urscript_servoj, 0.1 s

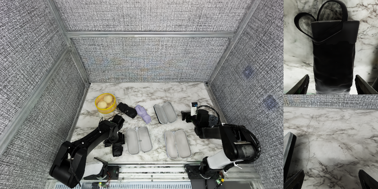R joints 1 90 23 39 -5 -2, 382 -283 69, 88 10 -47, 11 -99 -1, 92. L joints -23 74 37 -54 0 -32, 161 235 34, -1 0 -100, 16 -99 0, 75. Camera -123 68 887, 64 0 -77, 0 -100 0
servoj([0.0159, 1.5709, 0.4004, 0.6845, -0.0876, -0.0356]) # right
rq_move(0) # right
servoj([-0.3974, 1.2948, 0.6521, -0.9402, 0.0059, -0.5558]) # left
rq_move(48) # left

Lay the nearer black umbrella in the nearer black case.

servoj([-0.3999, 1.3330, 0.6176, -0.8607, 0.0061, -0.5758]) # left
rq_move(51) # left
